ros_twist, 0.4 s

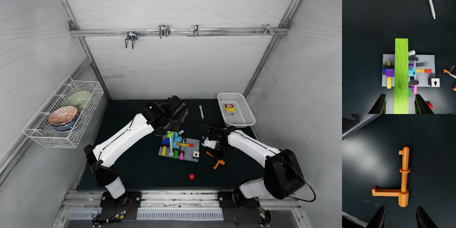R 212 -228 78, 2 -9 -100, 78 -63 7, 37. L 275 46 296, 51 -12 -85, -18 -98 3, 39. Camera -134 37 862, 65 1 -76, 0 -100 -1

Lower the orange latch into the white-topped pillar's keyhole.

right_twist: {linear: {x: 0.002, y: -0.005, z: -0.058}, angular: {x: 0.01, y: -0.02, z: 0.00}}
right_gripper: {position: 0.036}
left_twist: {linear: {x: 0.000, y: 0.000, z: 0.000}, angular: {x: 0.00, y: 0.00, z: 0.00}}
left_gripper: {position: 0.039}
